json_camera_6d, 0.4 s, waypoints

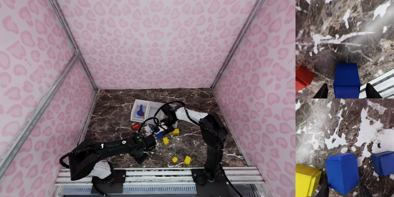R 106 248 903, -37 74 57, -51 -67 54, 43. L -59 378 789, -4 65 76, 72 55 -44, 53. Camera 889, -1 -64 -77
{"right": {"position": [0.106, 0.248, 0.903], "rotation": [-0.777, 0.093, -0.623, -0.511, -0.670, 0.538], "gripper": 0.043}, "left": {"position": [-0.059, 0.378, 0.789], "rotation": [0.698, -0.523, 0.489, 0.715, 0.546, -0.436], "gripper": 0.053}}

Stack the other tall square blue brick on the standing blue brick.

{"right": {"position": [0.105, 0.257, 0.911], "rotation": [-0.788, 0.083, -0.610, -0.501, -0.662, 0.558], "gripper": 0.000}, "left": {"position": [-0.061, 0.266, 0.764], "rotation": [0.441, -0.760, 0.478, 0.854, 0.192, -0.483], "gripper": 0.054}}
